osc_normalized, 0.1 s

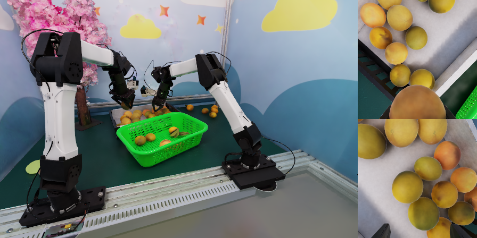R 509 -39 111, 45 24 -86, 85 -41 33, 61. L 413 128 165, 39 -11 -91, -61 -78 -17, 47. Camera -402 90 432, 88 -26 -40, -28 -96 0

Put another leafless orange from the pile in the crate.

[0.007, -0.093, 0.012, 0.014, 0.013, -0.045, -0.46, 0.017, -0.028, -0.009, 0.015, -0.009, -0.057, 0.12]
